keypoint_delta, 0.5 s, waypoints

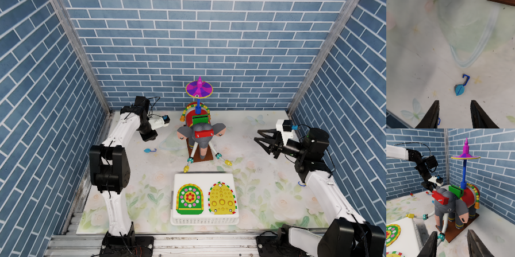R 265 582 450, -86 6 50, 50 0 86, 37. L -196 751 582, 12 94 31, 47 22 -86, 40. Camera 882, 1 77 64, 100 -1 0

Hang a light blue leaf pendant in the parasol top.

R500500500498500496502500504 L450568515505498434511524450
